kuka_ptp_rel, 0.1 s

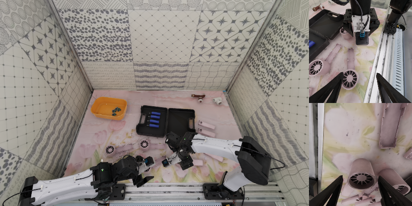R joints 56 91 55 -54 1 -58, 147 -97 49, 0 -1 -100, 92 39 -1, 77. L joints -71 34 19 -25 -1 0, 80 84 111, 26 -72 -64, -94 -34 1, 77. Camera -120 62 886, 64 -1 -77, -1 -100 1

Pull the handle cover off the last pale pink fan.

R: PTP_REL {A1 -0.48, A2 -1.03, A3 0.93, A4 -1.48, A5 -0.43, A6 -0.10}
R: GRIP(78.0)
L: GRIP(77.8)
